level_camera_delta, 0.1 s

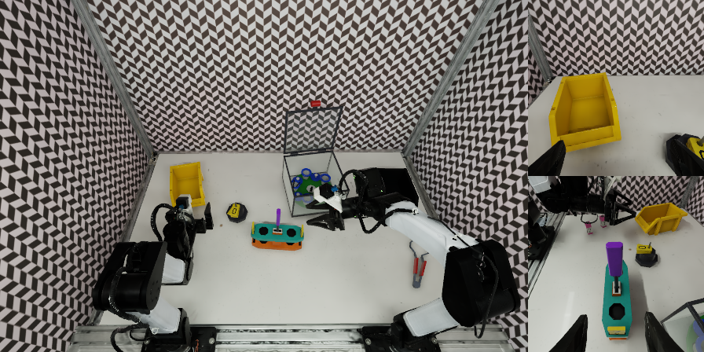R 132 687 414, -91 40 6, 7 1 100, 48. L -242 757 490, 1 16 99, 100 -1 -1, 94. Camera 886, -1 77 63, 100 1 0

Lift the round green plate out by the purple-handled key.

R487501501500501499499 L500500500
